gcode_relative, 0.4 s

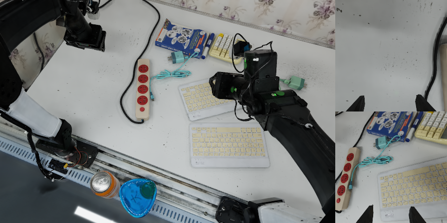R 317 -91 159, 52 51 -69, 43 -85 -31, 46. L 320 339 135, 24 5 -97, 17 -99 -1, 61. Camera -82 -77 722, 41 15 -90, 35 -94 0

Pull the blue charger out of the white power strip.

M2
